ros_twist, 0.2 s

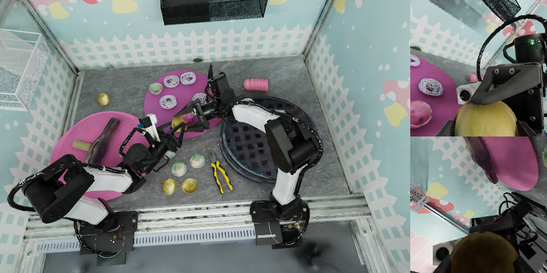R 294 24 180, -21 95 -25, -62 -32 -71, 57. L 285 38 180, 79 -61 4, -52 -64 57, 57. Camera -139 -50 899, 46 -1 -89, -6 -100 -2

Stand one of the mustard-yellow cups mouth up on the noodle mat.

right_twist: {linear: {x: 0.001, y: 0.002, z: 0.002}, angular: {x: -0.01, y: -0.01, z: -0.01}}
right_gripper: {position: 0.049}
left_twist: {linear: {x: 0.006, y: 0.005, z: 0.004}, angular: {x: -0.02, y: -0.01, z: 0.05}}
left_gripper: {position: 0.048}
